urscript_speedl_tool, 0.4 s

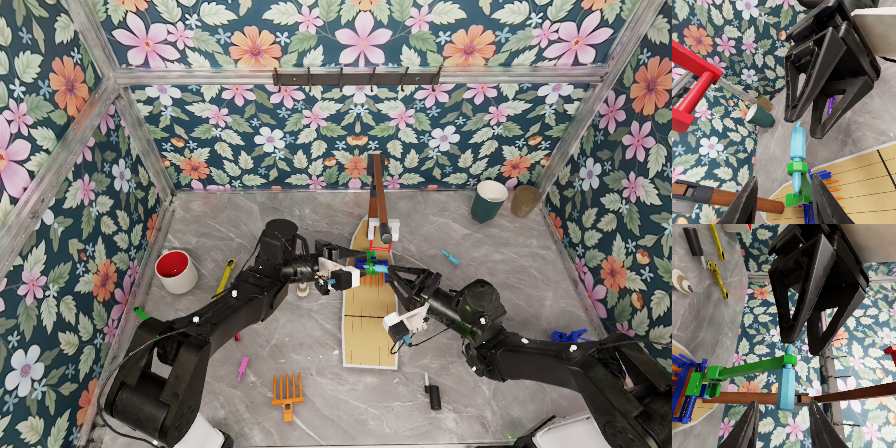R 120 701 427, -79 1 61, -3 -100 -1, 36. L 48 680 443, 95 22 22, -1 73 -68, 40. Camera 900, 0 78 63, 100 0 0

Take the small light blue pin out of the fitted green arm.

speedl(in_tool([-0.001, -0.001, 0.029, 0.01, 0.01, -0.01]), a=5) # right
rq_move(155) # right
speedl(in_tool([-0.005, -0.003, 0.025, 0.01, 0.00, 0.00]), a=5) # left
rq_move(148) # left
